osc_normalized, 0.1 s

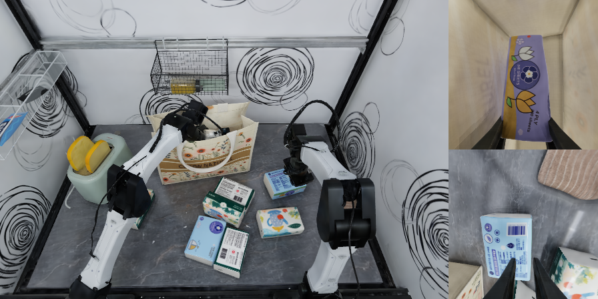R 376 -319 106, 18 -16 -97, -95 -28 -13, 23. L 520 -2 126, 38 -33 -86, -93 -16 -34, 47. Camera -127 -51 879, 64 -1 -77, -1 -100 1

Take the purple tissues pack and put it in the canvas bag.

[0.000, 0.000, 0.000, 0.000, 0.000, 0.000, 0.52, -0.002, 0.002, 0.002, -0.010, 0.002, 0.005, 0.13]
